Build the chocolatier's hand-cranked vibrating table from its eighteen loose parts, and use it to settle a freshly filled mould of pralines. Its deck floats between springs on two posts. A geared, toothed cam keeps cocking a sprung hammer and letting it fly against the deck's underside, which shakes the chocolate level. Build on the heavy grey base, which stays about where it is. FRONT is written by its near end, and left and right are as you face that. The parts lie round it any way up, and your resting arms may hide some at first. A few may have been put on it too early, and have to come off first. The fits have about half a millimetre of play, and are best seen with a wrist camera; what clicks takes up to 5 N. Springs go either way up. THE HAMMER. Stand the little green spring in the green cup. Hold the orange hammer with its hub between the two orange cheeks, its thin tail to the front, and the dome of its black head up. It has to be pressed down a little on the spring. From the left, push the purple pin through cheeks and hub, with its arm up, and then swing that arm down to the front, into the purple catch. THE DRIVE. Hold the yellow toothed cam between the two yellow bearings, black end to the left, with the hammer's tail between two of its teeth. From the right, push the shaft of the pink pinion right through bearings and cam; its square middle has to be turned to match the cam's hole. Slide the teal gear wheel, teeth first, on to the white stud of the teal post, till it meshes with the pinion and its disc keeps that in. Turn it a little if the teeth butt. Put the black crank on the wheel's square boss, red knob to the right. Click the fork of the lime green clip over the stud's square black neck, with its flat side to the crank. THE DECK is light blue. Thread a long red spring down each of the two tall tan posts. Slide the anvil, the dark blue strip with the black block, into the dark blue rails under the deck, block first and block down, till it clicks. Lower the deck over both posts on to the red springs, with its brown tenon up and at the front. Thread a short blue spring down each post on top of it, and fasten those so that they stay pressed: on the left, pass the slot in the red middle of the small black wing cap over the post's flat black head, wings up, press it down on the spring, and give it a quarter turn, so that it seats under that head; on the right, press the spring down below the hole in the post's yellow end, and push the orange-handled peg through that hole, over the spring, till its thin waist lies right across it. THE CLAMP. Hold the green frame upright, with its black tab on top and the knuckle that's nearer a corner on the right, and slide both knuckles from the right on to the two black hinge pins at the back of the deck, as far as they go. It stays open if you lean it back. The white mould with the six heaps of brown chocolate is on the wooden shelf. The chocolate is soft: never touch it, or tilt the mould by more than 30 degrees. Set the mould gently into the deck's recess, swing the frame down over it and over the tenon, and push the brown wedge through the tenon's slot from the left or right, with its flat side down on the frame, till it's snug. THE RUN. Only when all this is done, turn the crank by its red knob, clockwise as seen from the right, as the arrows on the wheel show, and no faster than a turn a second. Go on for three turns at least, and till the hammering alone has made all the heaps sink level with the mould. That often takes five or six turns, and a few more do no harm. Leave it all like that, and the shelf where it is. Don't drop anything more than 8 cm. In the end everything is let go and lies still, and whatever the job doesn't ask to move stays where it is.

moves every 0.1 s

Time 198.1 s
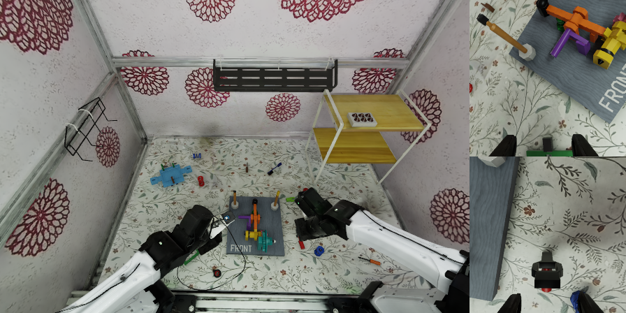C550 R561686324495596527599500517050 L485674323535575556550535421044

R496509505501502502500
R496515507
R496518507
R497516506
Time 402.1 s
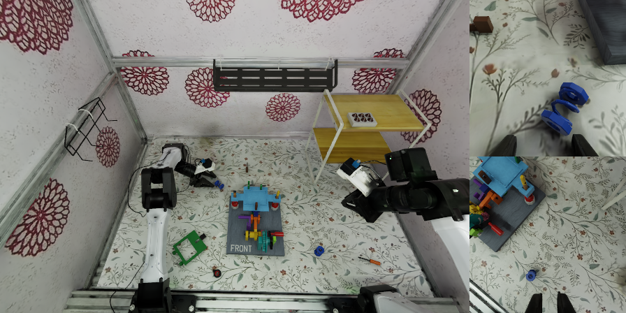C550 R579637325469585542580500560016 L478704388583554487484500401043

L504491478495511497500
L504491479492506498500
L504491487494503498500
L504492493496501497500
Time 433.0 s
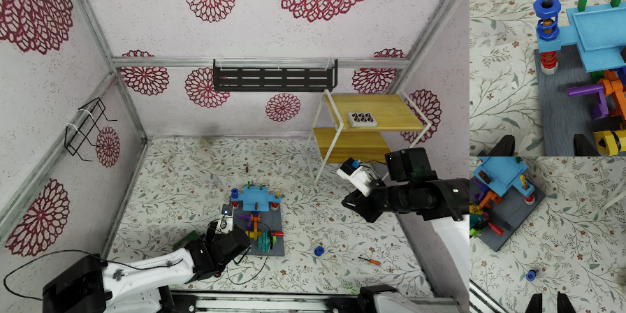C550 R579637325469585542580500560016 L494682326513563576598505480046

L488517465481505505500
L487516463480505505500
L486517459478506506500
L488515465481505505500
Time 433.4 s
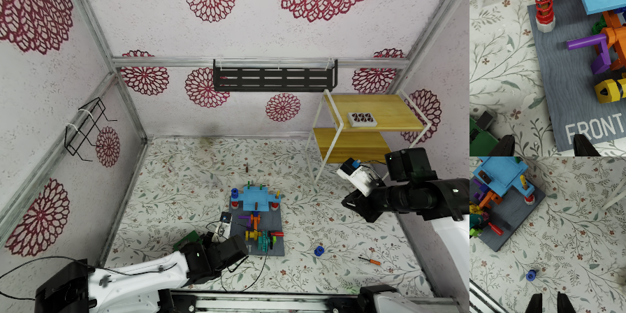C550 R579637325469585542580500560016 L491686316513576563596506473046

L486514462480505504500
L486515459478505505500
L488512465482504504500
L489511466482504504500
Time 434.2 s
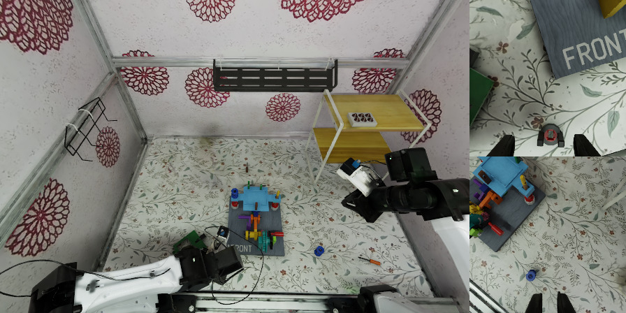C550 R579637325469585542580500560016 L486692300511592537593504464046

L493505480489502502500
L494504482490502501500
L494503483492502501500
L495503484492502501500
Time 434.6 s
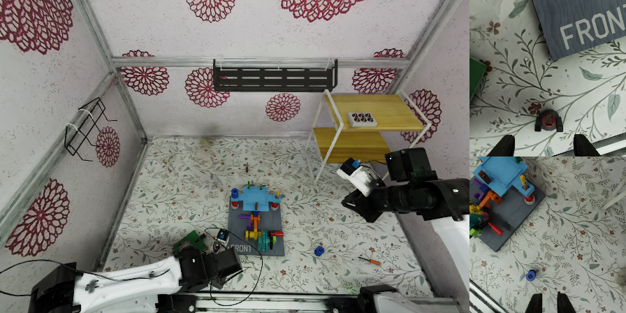C550 R579637325469585542580500560016 L485693296511595531592502462046

L494503485493502501500
L494503487493502502500
L495503487494502501500
L495503490495501501500
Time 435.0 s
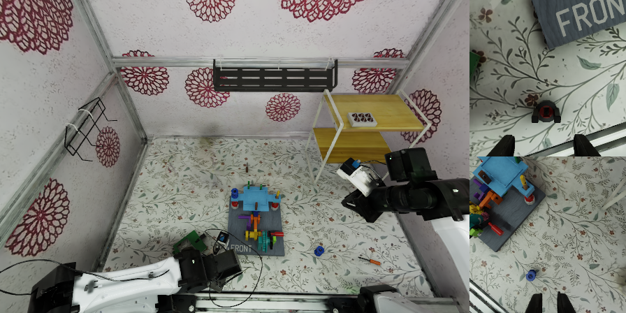C550 R579637325469585542580500560016 L485693294511596527592501461046

L496502492496501501500
L495502493497500501500
L495502494497500501500
L495502494497500501500
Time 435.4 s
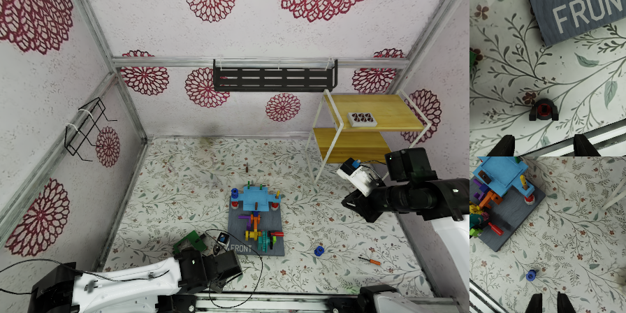C550 R579637325469585542580500560016 L485693293511596526592500460046

L495502494497500502500
L495502495
L496502497
L498501498
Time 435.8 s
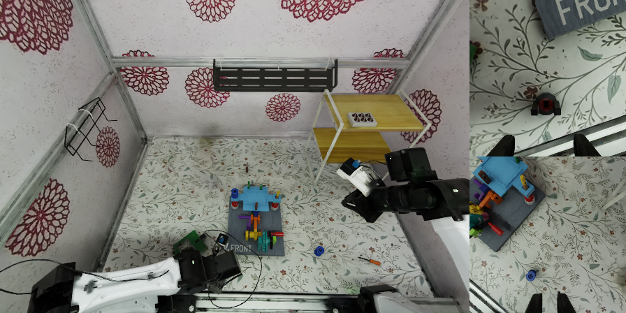C550 R579637325469585542580500560016 L484694292510597524592501460046

hold
hold
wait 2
L504505503501502498500
L508509506502504497500
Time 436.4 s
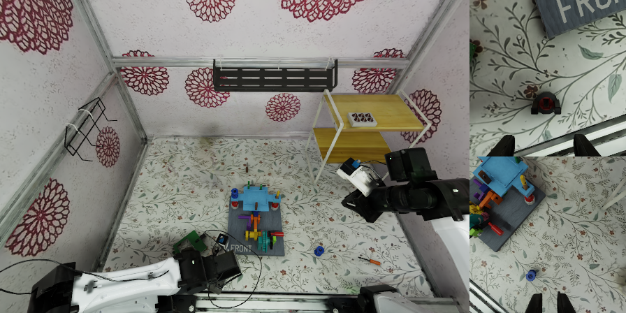C550 R579637325469585542580500560016 L484694292510597524592500460046

L509515508502505497500
L508519508502506498500
L506516507501505499500
L506514506501504499500
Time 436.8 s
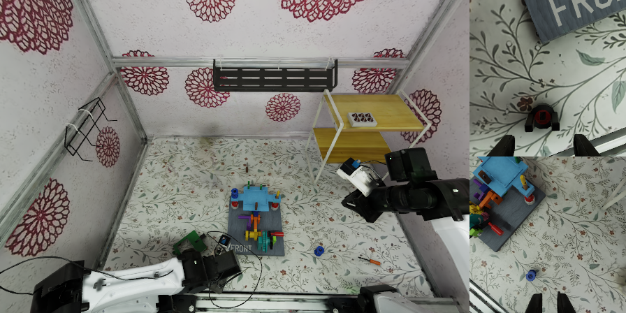C550 R579637325469585542580500560016 L485698293512596524590499457046

L506511506501503499500
L503513505
L501512504
L499512503501501501500
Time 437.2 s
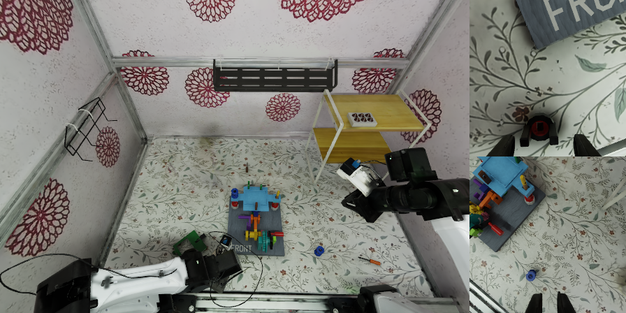C550 R579637325469585542580500560016 L486701294513596524590499456046

L498511502500501502500
L497511502
L498509502
L498506502
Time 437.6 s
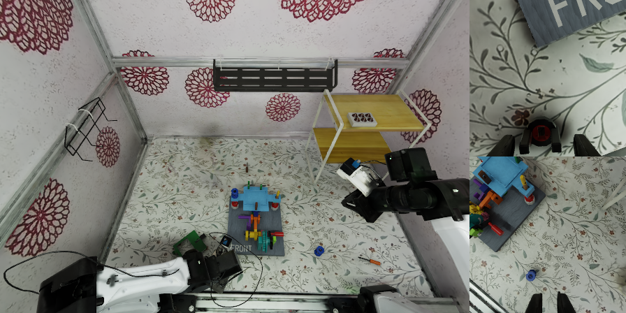C550 R579637325469585542580500560016 L486703294512597523590500456046

L499505502
L498505502
L498505502
L498505502
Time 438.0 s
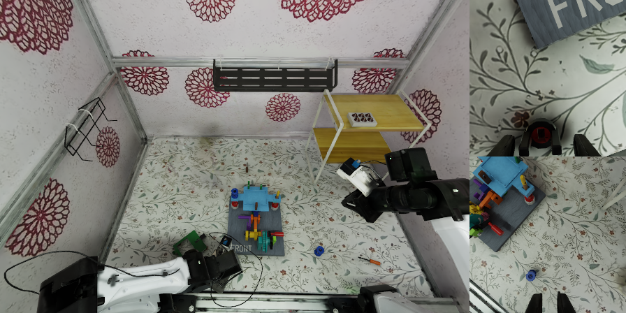C550 R579637325469585542580500560016 L486703294512596524590500456046

L498503502
L499502501
hold
hold
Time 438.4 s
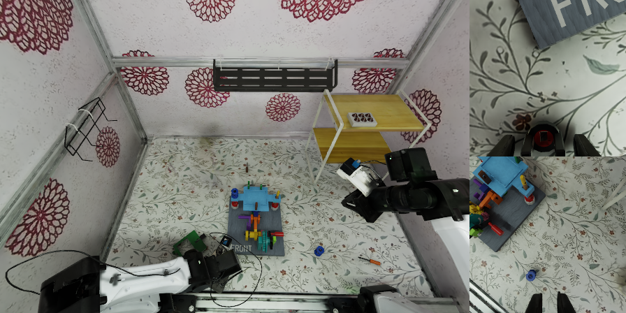C550 R579637325469585542580500560016 L485704295511597524589501455046

hold
hold
L500500500500500501460
L500500500500500501460
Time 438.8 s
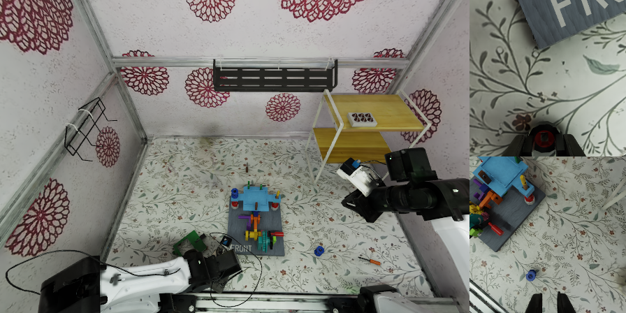C550 R579637325469585542580500560016 L485704295511597524589501455029

L500500500500500500472
L500499500500500500472
L500499500500500500472
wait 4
L497494498499500502490
L495489496498500503490
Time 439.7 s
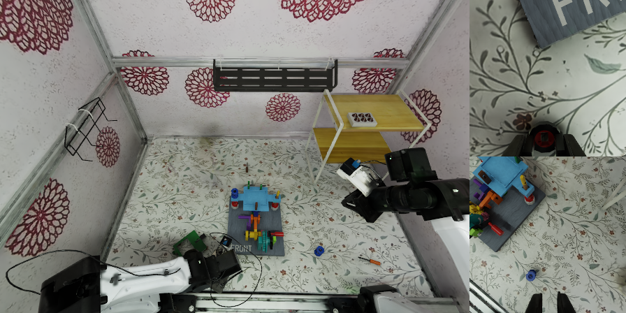C550 R579637325469585542580500560016 L485704294510597523589502455029

L498480502498503502490
L504471509499506498490
L510467520499513496490
L512468527499519496490
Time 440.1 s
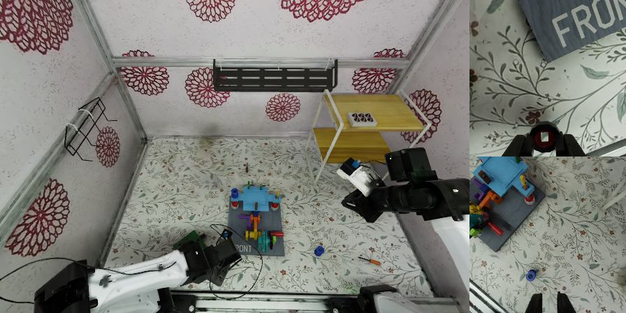C550 R579637325469585542580500560016 L486696299512597522588501452029

L513471531499524498490
L513475532499528499490
L512482522499525499490
L511481523499526498490
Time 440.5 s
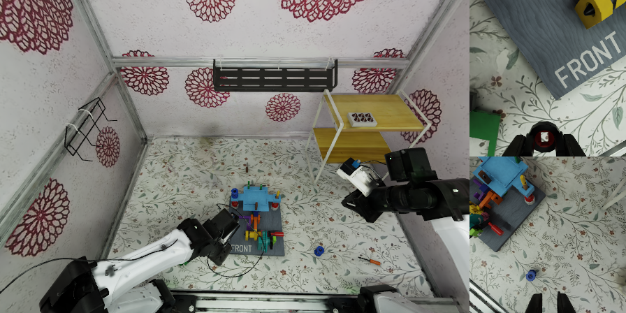C550 R579637325469585542580500560016 L488689310516597519577500436029

L512479525499527498490
L511481523500522498490
L513479525500523497490
L512479525499525498490
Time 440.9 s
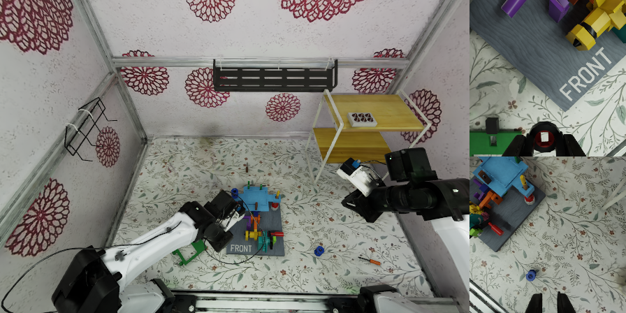C550 R579637325469585542580500560016 L491684319519597515563500422029

L510482522499520497490
L511480525499523497490
L511478526498525497490
L513473535498528497490
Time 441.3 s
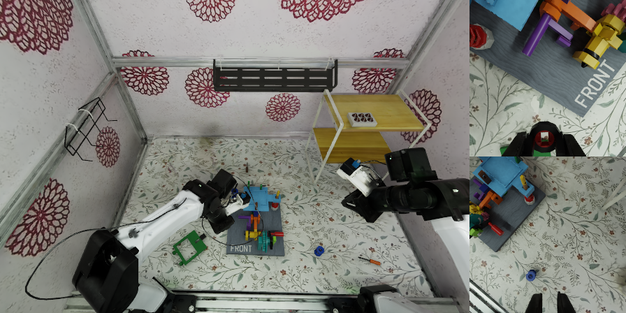C550 R579637325469585542580500560016 L493678330522597511547499412029

L513472536499529497490
L512473531498530497490
L511475528497529497490
L508483516496522497490
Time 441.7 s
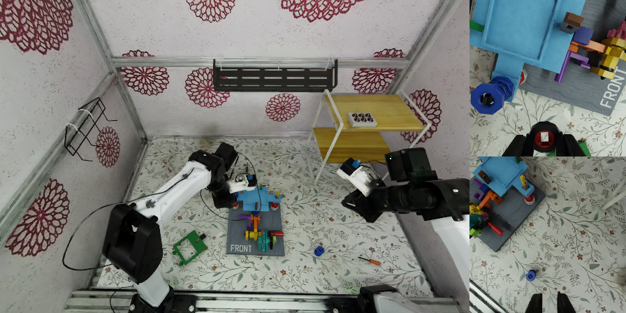C550 R579637325469585542580500560016 L497670344525597506524500403029

L508485513496520497490
L508485512496520497490
L508487511497515497490
L508490512498514496490
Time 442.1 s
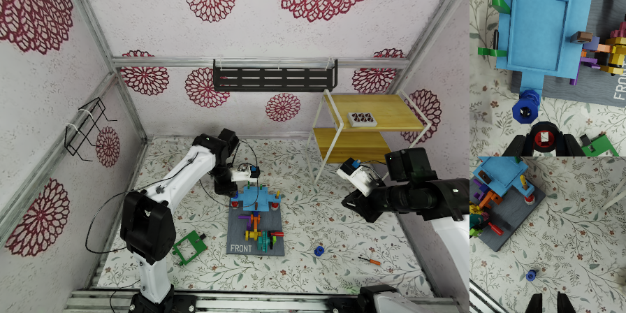C550 R579637325469585542580500560016 L499666351525597502507500400029

L507492509498513497490
L507493508498510497490
L508496509499508496490
L507499507499506496490
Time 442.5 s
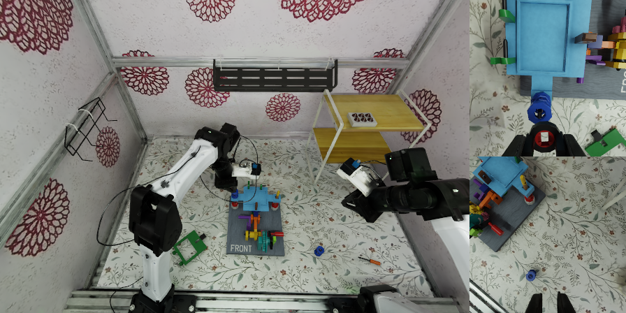C550 R579637325469585542580500560016 L500664355525597501498501400029

L507499507500505496490
L507503506500503495490
L506505503500502495490
L507506503499502495490
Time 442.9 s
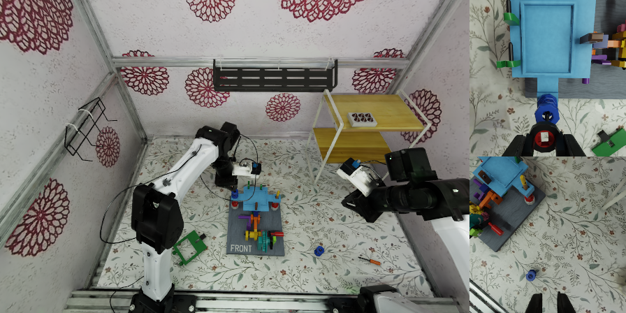C550 R579637325469585542580500560016 L500665357526597501495503400029

L506508501498501496490
L506509500498501496490
L506509499498501496490
L505509498497501496490
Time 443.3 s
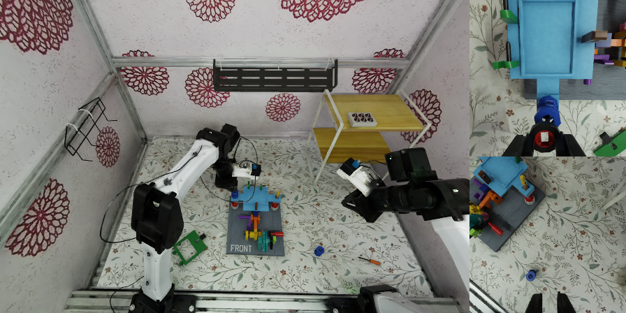C550 R579637325469585542580500560016 L500667357525597501495502400029

L505506498497500496490
L505504498497500496490
L505504498497500496490
L505504498497500496490
L505504498497500496490
